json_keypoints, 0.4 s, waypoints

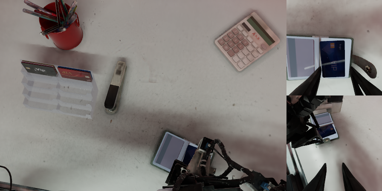R 156 -254 66, 35 57 -75, 85 -53 -1, 37. L 164 -124 21, 32 -10 -94, -20 -98 4, 64. Camera 158 -5 817, 23 6 -97, 18 -98 -1
{"right": {"points": [114.1, -321.8, 155.6, 131.8, -238.7, 66.2, 180.0, -269.0, 65.6]}, "left": {"points": [125.6, -112.3, 134.1, 155.1, -165.4, 22.4, 172.1, -83.3, 19.4]}}

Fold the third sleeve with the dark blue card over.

{"right": {"points": [114.2, -321.7, 156.0, 131.4, -238.5, 66.5, 180.1, -269.1, 65.9]}, "left": {"points": [125.1, -112.3, 133.8, 155.7, -160.4, 21.5, 171.3, -85.8, 19.7]}}
